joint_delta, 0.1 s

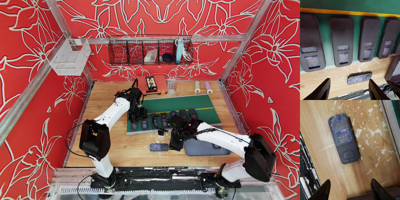R joints 50 88 59 -48 -10 -22, 181 -49 81, 2 30 -95, 95 -29 -8, 67. L joints -22 102 84 -64 17 -28, 313 125 119, 0 -33 -94, 10 -94 33, 61. Camera -99 63 864, 61 2 -79, 0 -100 -2

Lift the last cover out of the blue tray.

R435434457450521558501 L494479492518543492501
